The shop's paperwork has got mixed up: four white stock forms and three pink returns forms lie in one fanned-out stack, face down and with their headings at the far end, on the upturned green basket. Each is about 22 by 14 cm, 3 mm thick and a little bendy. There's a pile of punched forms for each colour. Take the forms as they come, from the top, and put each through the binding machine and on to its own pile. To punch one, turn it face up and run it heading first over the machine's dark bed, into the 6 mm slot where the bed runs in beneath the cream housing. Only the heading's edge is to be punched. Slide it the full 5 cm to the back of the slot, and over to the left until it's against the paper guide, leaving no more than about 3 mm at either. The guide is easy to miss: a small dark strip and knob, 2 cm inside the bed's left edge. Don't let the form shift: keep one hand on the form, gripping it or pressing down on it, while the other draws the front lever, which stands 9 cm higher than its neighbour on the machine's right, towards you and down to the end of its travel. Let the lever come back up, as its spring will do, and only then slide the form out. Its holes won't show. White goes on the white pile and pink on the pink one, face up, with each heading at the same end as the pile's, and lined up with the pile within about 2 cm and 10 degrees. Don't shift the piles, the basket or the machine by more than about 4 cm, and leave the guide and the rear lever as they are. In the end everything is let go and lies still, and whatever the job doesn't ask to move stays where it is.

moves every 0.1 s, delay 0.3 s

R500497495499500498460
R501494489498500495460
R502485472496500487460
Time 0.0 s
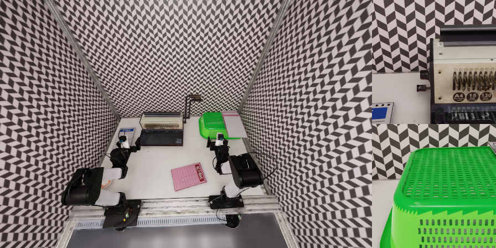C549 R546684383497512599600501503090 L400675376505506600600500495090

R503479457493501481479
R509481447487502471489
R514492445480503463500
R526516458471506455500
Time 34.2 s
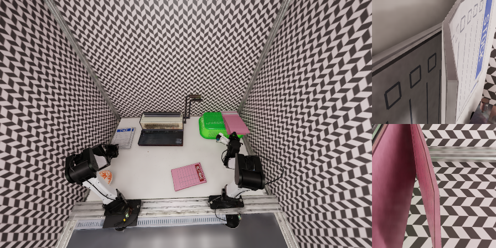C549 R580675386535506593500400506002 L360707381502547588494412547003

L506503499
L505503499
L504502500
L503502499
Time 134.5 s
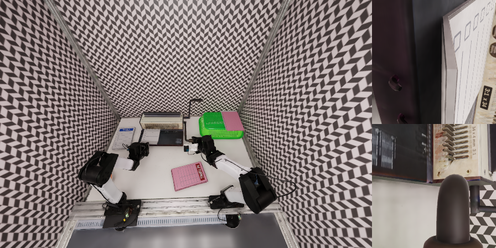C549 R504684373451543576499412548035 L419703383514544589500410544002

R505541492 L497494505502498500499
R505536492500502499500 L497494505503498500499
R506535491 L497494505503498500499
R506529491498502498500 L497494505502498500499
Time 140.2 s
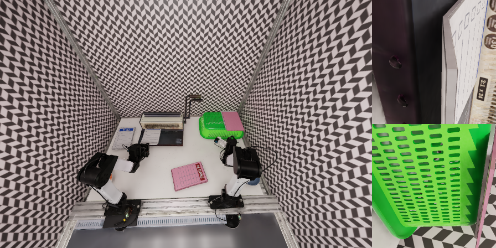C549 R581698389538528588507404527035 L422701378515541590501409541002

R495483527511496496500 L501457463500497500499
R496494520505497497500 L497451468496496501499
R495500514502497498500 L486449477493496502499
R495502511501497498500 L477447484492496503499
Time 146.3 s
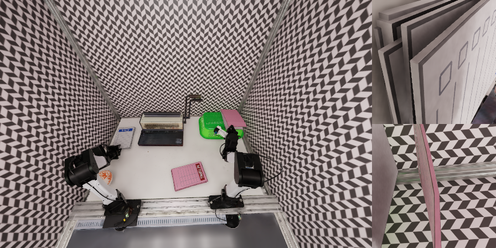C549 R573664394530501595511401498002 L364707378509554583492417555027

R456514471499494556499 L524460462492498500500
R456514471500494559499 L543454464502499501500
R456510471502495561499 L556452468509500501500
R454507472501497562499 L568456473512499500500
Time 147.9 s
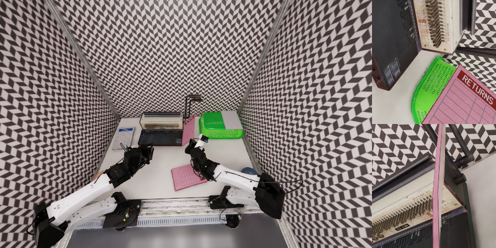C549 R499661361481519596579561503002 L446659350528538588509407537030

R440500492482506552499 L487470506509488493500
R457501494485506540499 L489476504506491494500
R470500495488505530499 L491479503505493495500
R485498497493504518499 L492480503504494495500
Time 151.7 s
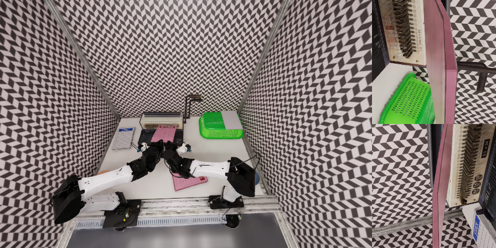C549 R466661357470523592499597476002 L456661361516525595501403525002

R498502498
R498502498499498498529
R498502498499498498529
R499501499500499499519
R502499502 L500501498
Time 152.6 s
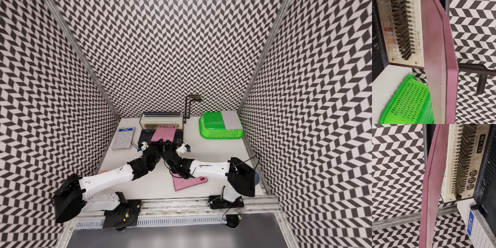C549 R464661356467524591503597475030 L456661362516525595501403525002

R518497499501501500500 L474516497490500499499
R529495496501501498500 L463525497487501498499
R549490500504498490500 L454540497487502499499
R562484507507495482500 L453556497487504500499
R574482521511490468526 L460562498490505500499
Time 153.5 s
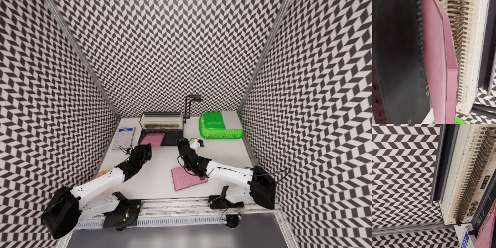C549 R488654361470521593518597484048 L431679363509542590500409543002

R526489533517471435500 L499517509508506496499
R500478537521468434500 L502506507508505496499
R485475542523467432500 L502499506508504497499
R478475545525468431500 L503495503507504497499
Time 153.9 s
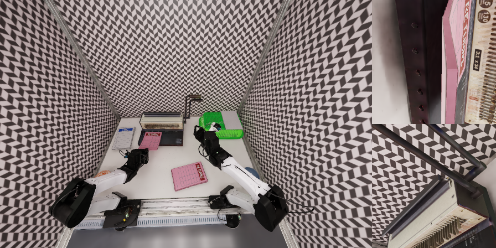C549 R514648375474524593567574500055 L424694364511545588501411545002

R480475546527469431500 L503497500504503498499
R485475548529471431500 L503499498502503498499
R488476550530472432500 L503502497
R489482552530472432500 L502502497
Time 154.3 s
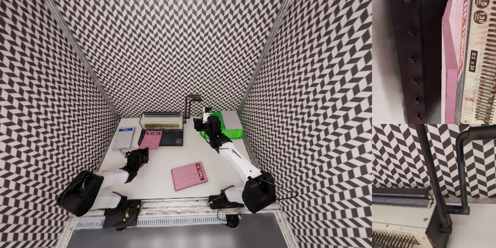C549 R511639393462528588592507537055 L424695367513539591500408540002

R490487555530472432500 L502503497
R493494553528474435500 L502503497
R494498550527475439500 L501503498
R496502535520480453500 L501502499
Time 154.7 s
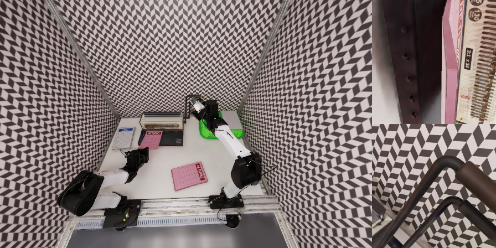C549 R508631410458528587568446550055 L424694367515538591500408539002

R497504523515484464500
R499505509508490478500
R499503503504494488500
R500503500501496495500
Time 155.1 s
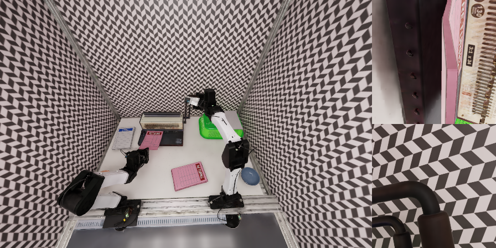C549 R507629427456530585516410540055 L424695366516538591500408539002

R500503501
R500503501
R501502502
R501502502
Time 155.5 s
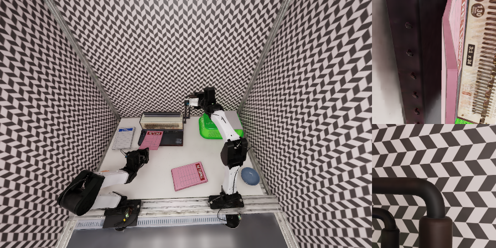C549 R506629428455532583499406535055 L424695366516538591500408539002

R501502502
hold
hold
hold
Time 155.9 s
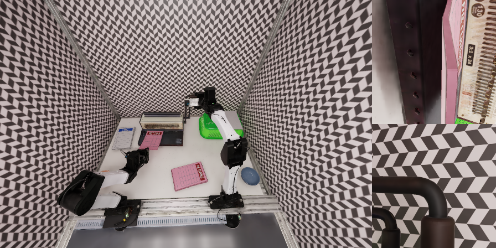C549 R506629429454532583498406535055 L424695366516538591500408539002

hold
R500501502 L498501500
R500501504 L497501501500499501499
R500504511 L493503505500498501499
R500507517 L489503508501497501499
R501510522 L486503512501496501499
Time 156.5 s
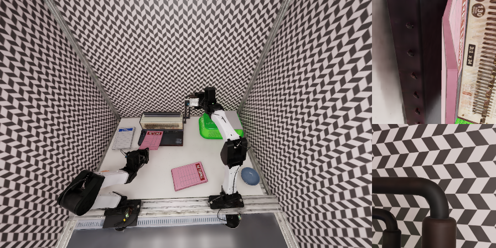C549 R506629429453532582498407535055 L424695366516539591500408539002

R501513525 L485500514502496501499
R501511521 L488497519502497501499
R501509517 L491495523503497501499
R500506509 L495493528503498500499
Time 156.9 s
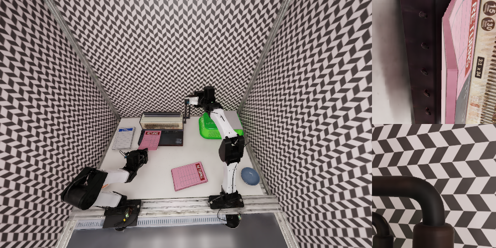C549 R506631435453531583499406535055 L421699367512541590500409542002

R500502504 L495493529503498500499
L495494528503498500499
L495495527502498500499
L496496523502498500499
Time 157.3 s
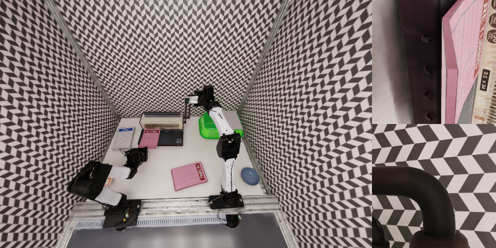C549 R506634441454532583499407535055 L419701372512543590500410543002

R500502500 L496496521502497500499
R500502500499500500467 L496497519
R500502500499500500467 L495498518501498500499
R500501500500500500482 L495497515
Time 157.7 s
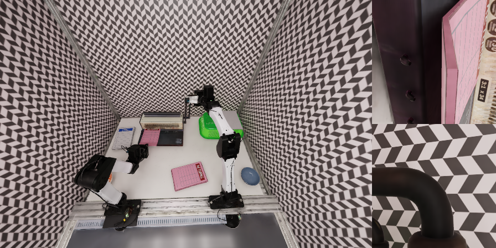C549 R506634441453532583499407536055 L419702379512543590500410543002

L495496512
L495496509
L495495508
L496495507
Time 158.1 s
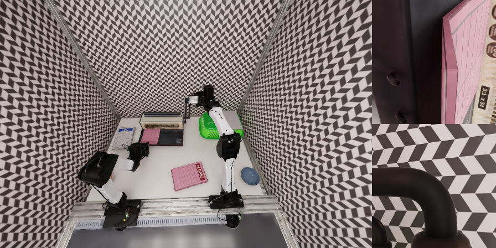C549 R506634440453533582500407537025 L419703382512543589500410543002

L496495507
L496496505
L496495505
L496494505
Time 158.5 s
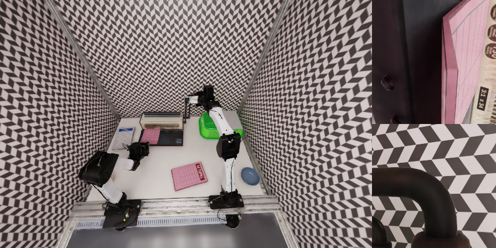C549 R506634440453533582500407537024 L419703383512543589500410543002

L496494505502498500499
L496493505502498500499
L496493505503498500499
L496493505503498500499
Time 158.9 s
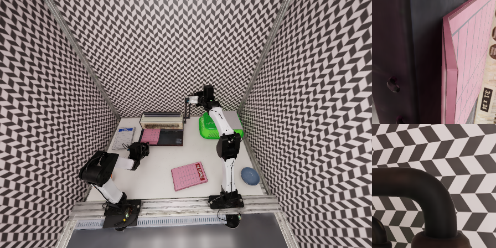C549 R506634440453532582500407537024 L419703383512544589500410545002

R500501493499501500500 L496493505503498500499
R500501486498501500500 L496493505503498500499
R500504462494501499500 L496493505503498500499
R502508440489501499500 L496493505503498500499
R502517415483501498500 L496493505503498500499
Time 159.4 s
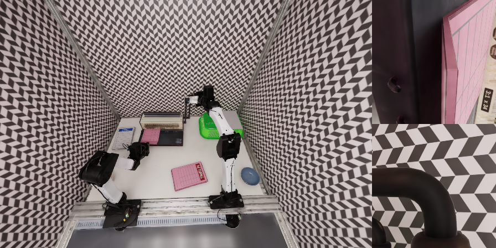C549 R506634440453530583501406535024 L419703383512544589500411545002

R502528403479501498500 L496493505503498500499
R501544402478502498500 L496493505503498500499
R501555404478502498500 L496493505503498500499
R500568410481502498511 L496493505503498500499
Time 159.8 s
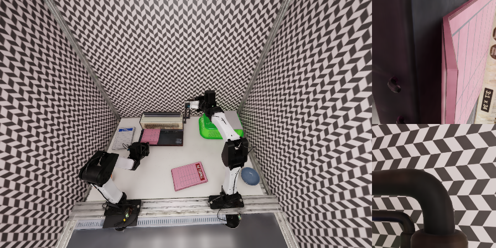C549 R506635423452534581500408539024 L419703383512544589500411545002

R501579417483502498511 L496493505503498500499
R500588429487503499506 L496493505503498500499
R500592440491503499500 L496493505503498500499
R500594454493503498500 L496493505503498500499
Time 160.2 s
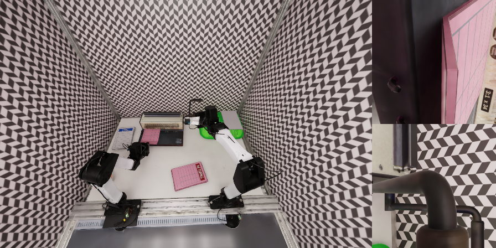C549 R506646395452542577500412548031 L419703383512544589500411545002

R501593464495503497500 L496493505503498500499
R502584475497504497500 L496493505503498500499
R503576482499504498500 L496493505503498500499
R503566489499504498500 L496493505503498500499
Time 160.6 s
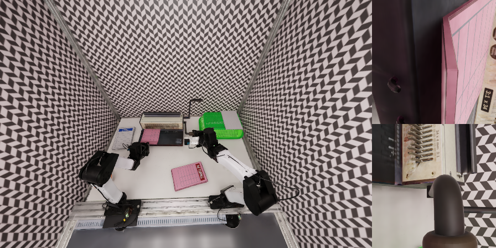C549 R505669376450541576500412548035 L419703383512544589500411545002

R504559492499504498500 L496493505503498500499
R504549494498503498500 L496493505503498500499
R504544495498503498500 L496493505503498500499
R504540494497503498500 L496493505503498500499
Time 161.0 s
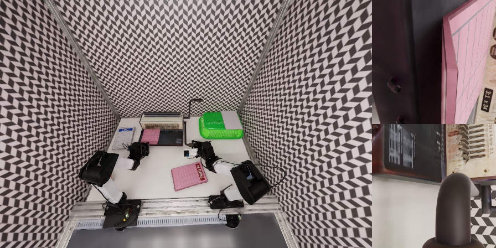C549 R504691372451538578500410544035 L419703383512544589500411545002

R504540493495502497500 L496493505503498500499
R505536492493502496500 L496493505503498500499
R505533491492502495500 L496493505503498500499
R505531490491502495500 L496493505503498500499
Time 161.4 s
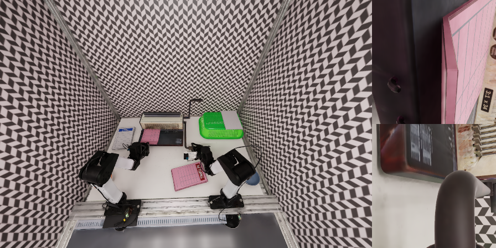C549 R504698373451533581503408539035 L419703383512544589500411545002

R505530490490502495500 L496493505503498500499
R505529490489501495500 L496493505503498500499
R505529490488501495500 L496493505503498500499
R505529490488501495500 L496493505503498500499
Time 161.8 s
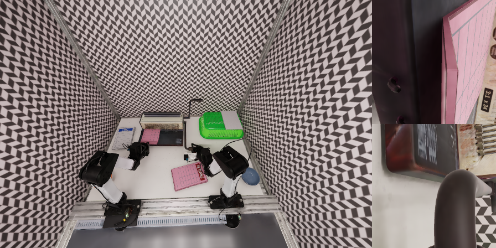C549 R504700373451530582503407536035 L419703383512544589500411545002

R505529490488501495500 L496493505503498500499
R505529490488501495500 L496493505503498500499
R505527490489501495500 L496493505503498500499
R505521490489501495511 L496493505503498500499
R505514489488501495511 L496493505503498500499
R505491491487501496506 L496493505503498500499
R506470493486501496500 L496493505503498500499
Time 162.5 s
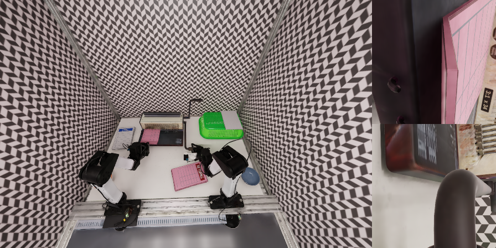C549 R504700373452530582503407536037 L419703383512544589500411545002

R507453498483500496500 L496493505503498500499
R508448501479500495500 L496493505503498500499
R513454506475499494500 L496493505503498500499
R519459508473498494500 L496493505503498500499
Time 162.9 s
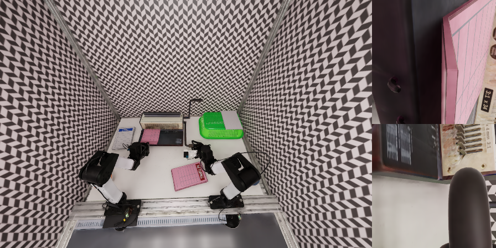C549 R504688374453531583504407537045 L419703383512544589500411545002

R537471509475498494500 L496493505503498500499
R551476507478499495500 L496493505503498500499
R566497501484505494500 L496493505503498500499
R572511496488510493500 L496493505503498500499
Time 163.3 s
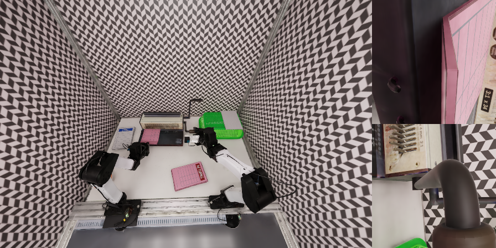C549 R508662383455538581504411545045 L419703383512544589500411545002

R577529490494520491485 L496493505503498500499
R578525491504527489485 L496493505503498500499
R581521494512535485492 L496493505503498500499
R587511502518540483500 L496493505503498500499
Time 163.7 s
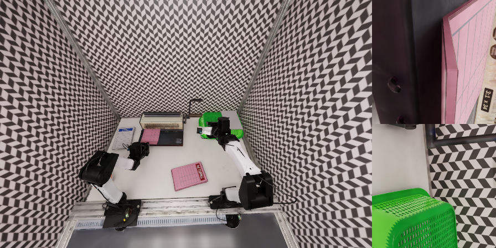C549 R531660387467552579506418557042 L419703383512544589500411545002

R586501508521541482500 L496493505503498500499
R586493511523541483500 L496493505503498500499
R567485512521533486500 L496493505503498500499
R552480510520525489500 L496493505503498500499
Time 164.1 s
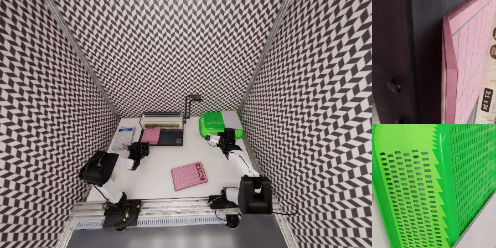C549 R555678382501557582513418556032 L419703383512544589500411545002

R532470509518516493500 L496493505503498500499
R519468508516510496500 L496493505503498500499
R510470507512506498500 L496493505503498500499
R507476505510504499500 L496493505503498500499
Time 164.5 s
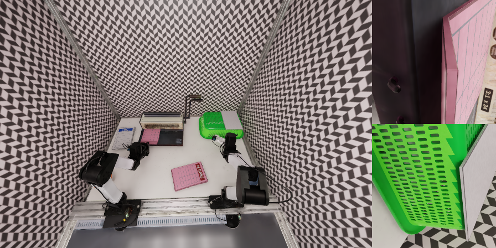C549 R574684383535546582515411543032 L419703383512544589500411545002

R505479504508503499500 L496493505503498500499
R505479505508502500500 L496493505503498500499
R504482504507502500500 L496493505503498500499
R503484503506501500500 L496493505503498500499
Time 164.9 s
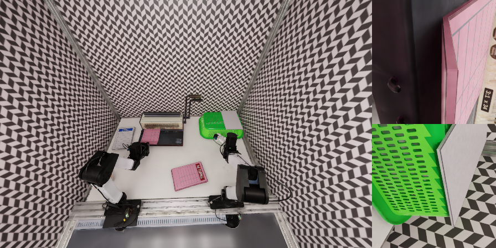C549 R576682384539542582514409539032 L419703383512544589500411545002

R501486503505501500500 L496493505503498500499
R501489502503500500500 L496493505503498500499
R500492502 L496493505503498500499
R500496501 L496493505503498500499
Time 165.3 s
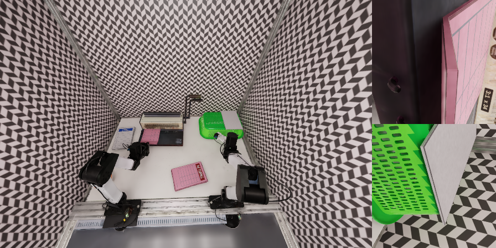C549 R577680384540538583515408535032 L419703383512544589500411545002

L496493505503498500499
R499502500 L496493505503498500499
R499503500 L496493505503498500499
R499503500 L496493505503498500499
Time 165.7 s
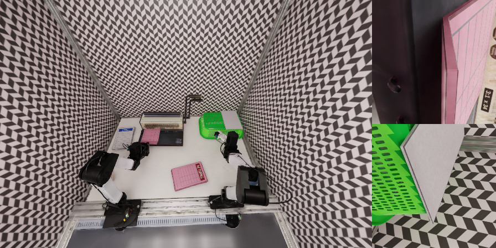C549 R577677385540535584515406532032 L419703383512544589500411545002

R499502500 L496493505503498500499
R499502500 L496493505503498500499
R499502500 L496493505503498500499
R499502500 L496493505503498500499
L496493505503498500499
L496493505503498500499
L496493505503498500499
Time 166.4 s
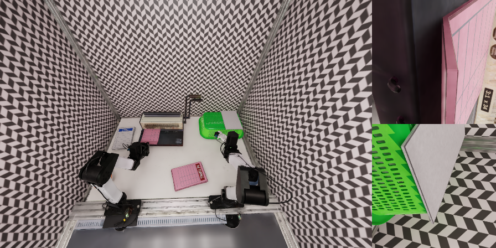C549 R577677385540536584515407533032 L419703383512544589500411545002

R500505503502499499505 L497493504503498500499
R501509506504498498505 L499493503503499500499
R501521515508495494500 L503493498503500500499
R501534521511491491500 L507493494504502500499
R500536527514490489500 L511492485504503500499
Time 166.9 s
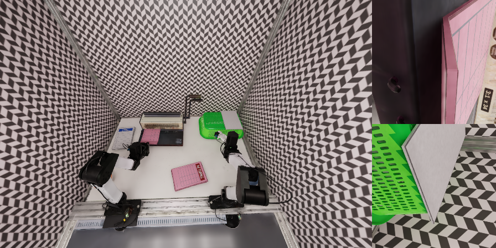C549 R577677385540535585515406532034 L419703383512544589500411545002

R499522532520489489500 L516491476504504499499
R497495535524491490500 L516491463503503500499
R496478535525494492500 L518491454502503499499
R496467533523496494500 L516484450502503499499
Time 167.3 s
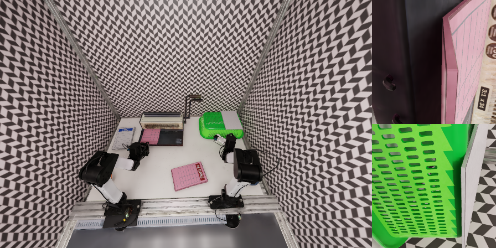C549 R579693391537532587509405531035 L419702382512542590500410543002

R497472527518497496500 L513477451501502499499
R497485517510498497500 L513462456500504499499
R497496510505499498500 L513455460497505500499
R496501505 L518453463494510501499
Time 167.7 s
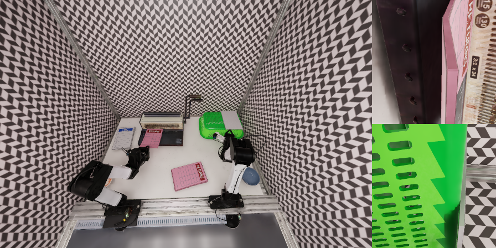C549 R579692403534512593502401512035 L424696371515537592501407538002

R496505503 L525452467491515502499
R496506502500499499483 L538460465490524503499
R495506503499499499483 L549468461490532505499
R495506502499499499490 L564483455491542505499
